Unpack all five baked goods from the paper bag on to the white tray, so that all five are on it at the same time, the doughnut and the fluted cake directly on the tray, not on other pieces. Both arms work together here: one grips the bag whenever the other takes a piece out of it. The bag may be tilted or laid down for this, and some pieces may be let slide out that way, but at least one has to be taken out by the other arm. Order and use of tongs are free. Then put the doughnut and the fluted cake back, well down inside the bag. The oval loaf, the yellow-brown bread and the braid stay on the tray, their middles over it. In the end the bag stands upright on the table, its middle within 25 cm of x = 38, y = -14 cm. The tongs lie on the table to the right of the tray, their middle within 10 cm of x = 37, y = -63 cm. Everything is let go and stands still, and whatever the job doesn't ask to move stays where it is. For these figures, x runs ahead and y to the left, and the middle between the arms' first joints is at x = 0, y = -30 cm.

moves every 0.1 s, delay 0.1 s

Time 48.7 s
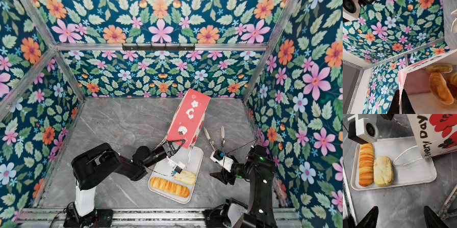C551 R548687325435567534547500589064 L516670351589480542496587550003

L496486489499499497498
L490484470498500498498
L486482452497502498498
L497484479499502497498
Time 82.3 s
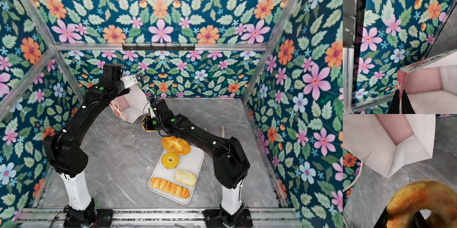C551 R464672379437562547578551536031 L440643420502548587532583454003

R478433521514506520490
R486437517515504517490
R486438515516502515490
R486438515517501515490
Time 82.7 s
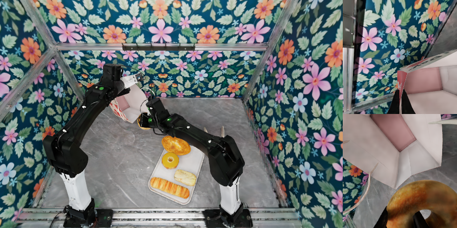C551 R463671381437560549577556531031 L440643420502548587532583454003

R486439514517501514490
R487443513516500513490
R489452509513500511490
R493465506510500508490
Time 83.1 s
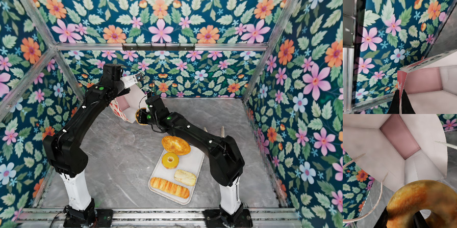C551 R460662384433551554573558535031 L440643420502548587532583454003

R496476503507500506490
R499483501505500504490
R500487500503499503490
R501491499
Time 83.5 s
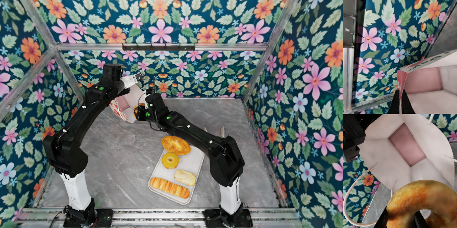C551 R459657385431545557570560538031 L440643420502548587532583454003

R501496499
hold
R501503499
R501504499
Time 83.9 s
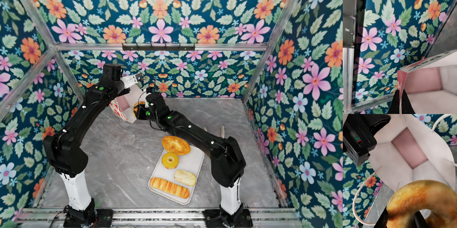C551 R459655385430543557570560539031 L440643420502548587532583454003

R500503499
R500503499
R500503498
R501503499
R501503499
R501503499
R501503499
R496506505
R491510511
R482516521
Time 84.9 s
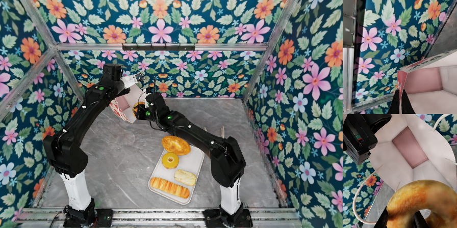C551 R458655384430543557569560540031 L440643420502548587532583454003

R474525530499499500490
R470538535
R471545536497499498490
R477542532
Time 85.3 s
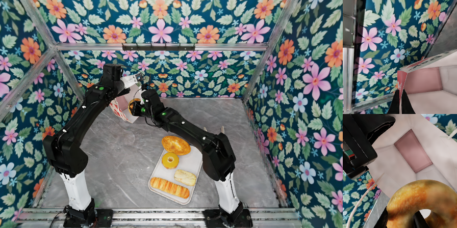C551 R450659393429542556568561541031 L440643420502548587532583454003

R482537527
R488531519
R490527515
R493522512
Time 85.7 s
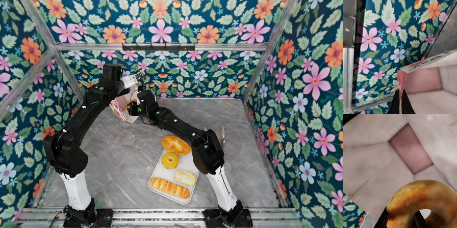C551 R446666397429544555569560540031 L440643420502548587532583454003

R494517511
R495514509500501500514
R495512508500501500509
R493511507500501500524
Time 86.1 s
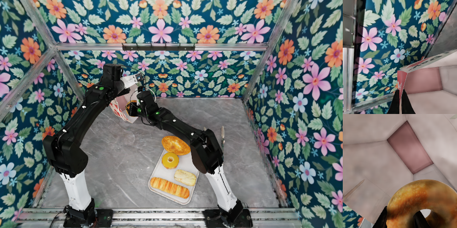C551 R445667398429543556569560541041 L440643420502548587532583454003

R492510504500501500516
R493509503500500500510
R495509504
R497511504
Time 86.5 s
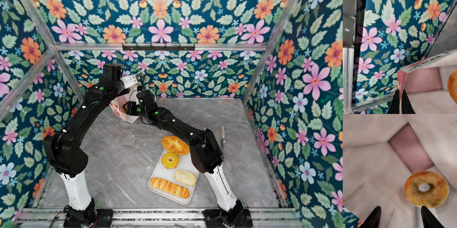C551 R445666399429542556568561541056 L440643420502548587532582454003

R500500500500500500500
R500500500
hold
hold
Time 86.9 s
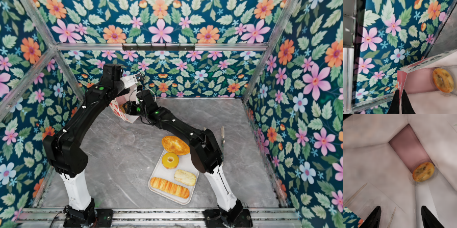C551 R445666399429542556568561541056 L440643420502548587532583454003

hold
hold
hold
hold
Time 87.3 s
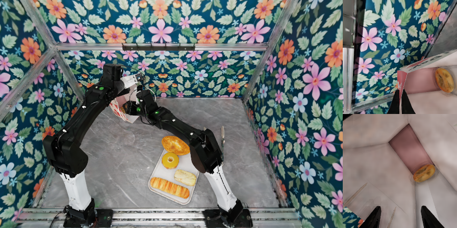C551 R445666399429542556568561541056 L440643420502548587532583454003

hold
R506499496
R512499492
R526492478498501498500
R538482465497501497500
R552481452496501491506
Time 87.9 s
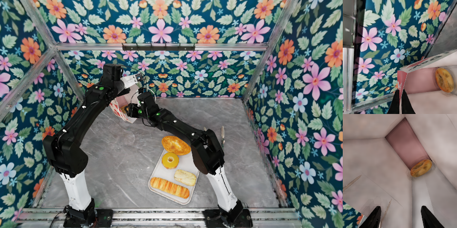C551 R450668393430547554570559539056 L440643420502548587532583454003

R560489443494501486506
R564516438490501477510
R566544437486501469507
R566563437484500463511
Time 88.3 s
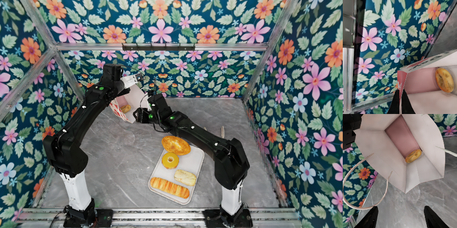C551 R468661377437557553577551537068 L440643420502548587532583454003

R566571433483499461508
R567567430484498461512
R570560431485499462508
R569554433486499463511
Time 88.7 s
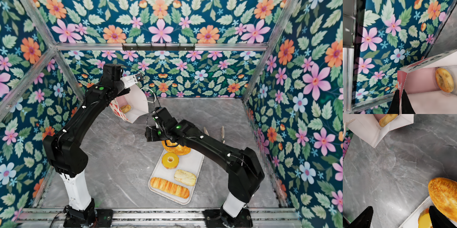C551 R484678357459582541590528534082 L440643420502548587532583454003

R569553434486499464507
R556547445488499470507
R545539456490499476500
R532526474494501484500
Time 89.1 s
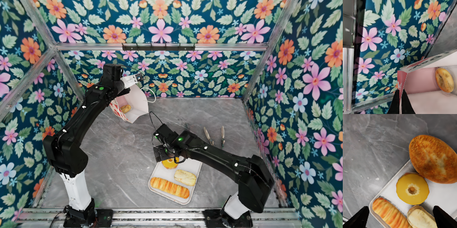C551 R496689341481593530593508536092 L440643420502548587532583454003

R524517485496502489500
R520512490498503492500
R518511491498502493500
R517511491498502493500
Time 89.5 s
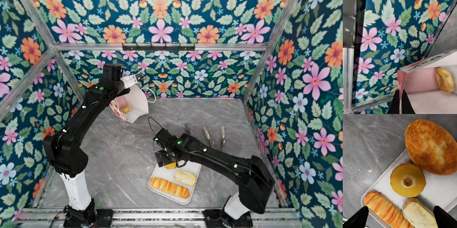C551 R498690339484594529593505536092 L440643420502548587532583454003

R517512491498502493500
R514510493498502494500
R509506495498502496500
R505502498
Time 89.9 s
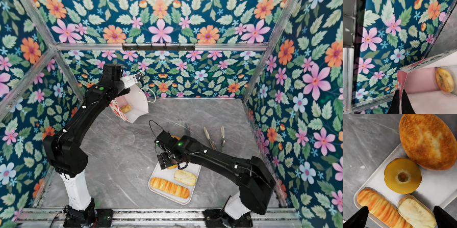C551 R502693337489595528594500535092 L440643420502548587532583454003

R502501499
hold
hold
hold
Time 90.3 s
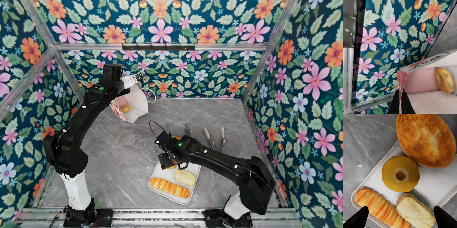C551 R503693337490596528594500534092 L440643420502548587532583454003

R495506505501500502500
R491513510502500503500
R489525515503499503500
R487535519503499503500
R489541518
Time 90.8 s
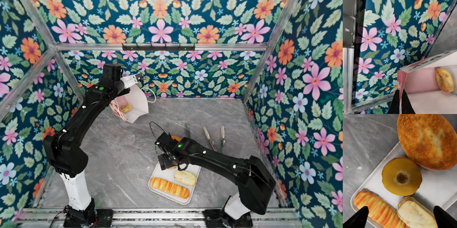C551 R501698338488595529594501534092 L440643420502548587532583454003

R492541517501499501500
R492533515501499501500
R492528513
R492525514500498501500
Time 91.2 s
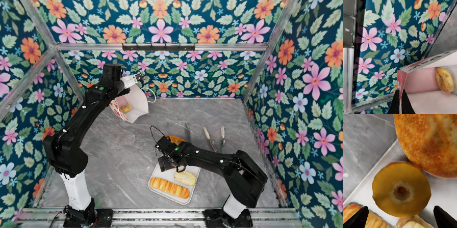C551 R501709341489595529594501533092 L440643420502548587532583454003

R494525514
R495522513499498499500
R496519510
R496514506
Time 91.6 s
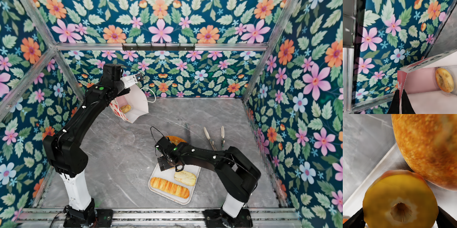C551 R500714343490595529594500533092 L440643420502548587532583454003

R497510505
R498509504
R498509503
R498509503
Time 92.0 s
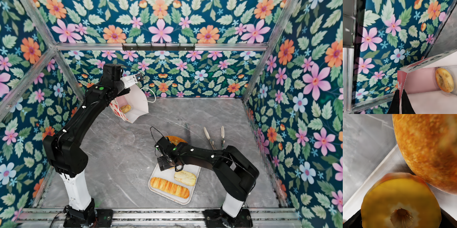C551 R500714344490595529594500534092 L440643420502548587532583454003

R499509503
R499507502
R499504501
R499502500
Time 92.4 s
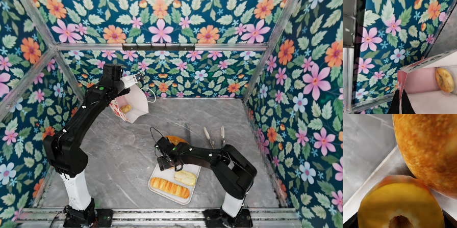C551 R500716345490595529594500535092 L440643420502548587532583454003

hold
hold
hold
hold
R500499500499500500474
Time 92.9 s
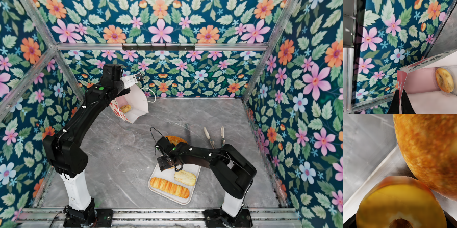C551 R499717345490595528594500535092 L440643420502548587532583454003

R500499500500500500474
R499499500500500500484
R500499500500500500484
R500499500500500500484
R504489495498500497490
R509480491496500495490
